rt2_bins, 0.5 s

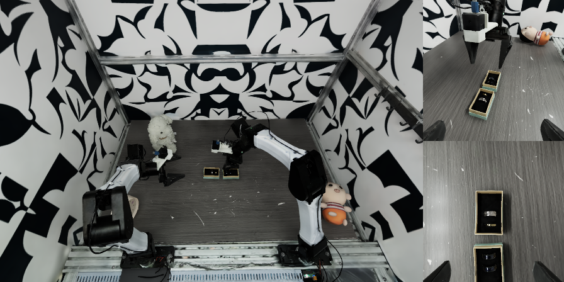R 374 -9 115, 0 51 -86, 100 -5 -3, 79. L 306 190 178, 23 -95 -23, -97 -25 2, 89. Camera -124 65 886, 63 -1 -78, -1 -100 0

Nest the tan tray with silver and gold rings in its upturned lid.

0 128 128 127 128 129 128 30 128 128 128 128 128 128 1
